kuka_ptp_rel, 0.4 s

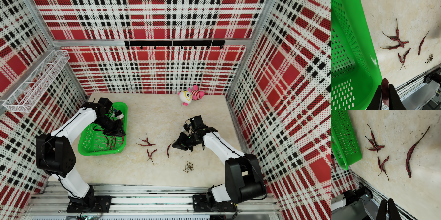R joints 15 82 49 -37 -43 32, 257 -121 118, 9 72 -69, -14 -67 -73, 2. L joints -9 100 83 -69 29 -7, 317 171 141, -3 -48 -88, -5 -88 48, 8. Camera -127 -70 878, 64 0 -77, 0 -100 0

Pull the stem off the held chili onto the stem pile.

R: PTP_REL {A1 -8.59, A2 -3.65, A3 -7.98, A4 -6.94, A5 4.99, A6 -20.30}
R: GRIP(0.0)
L: PTP_REL {A1 10.68, A2 3.74, A3 -0.08, A4 3.18, A5 -12.18, A6 7.39}
L: GRIP(5.4)
